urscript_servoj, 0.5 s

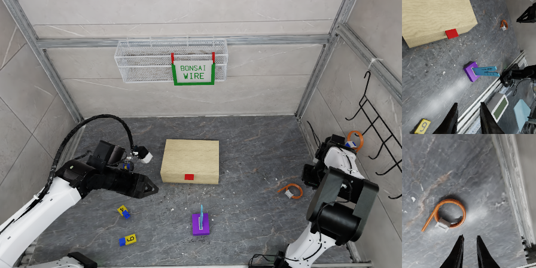R joints -30 99 69 -54 0 -7, 290 -472 86, 10 -5 -99, -39 -92 1, 19. L joints -26 68 60 -52 31 -11, 218 100 218, 16 -65 -74, -43 -72 54, 29. Camera -129 -58 885, 65 0 -76, -1 -100 -1
servoj([-0.5200, 1.7285, 1.2128, -0.9407, -0.0037, -0.1294]) # right
rq_move(203) # right
servoj([-0.4507, 1.1906, 1.0541, -0.9120, 0.5378, -0.1945]) # left
rq_move(178) # left

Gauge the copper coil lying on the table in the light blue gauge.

servoj([-0.5285, 1.7271, 1.1927, -0.9422, -0.0615, -0.1519]) # right
rq_move(205) # right
rq_move(175) # left
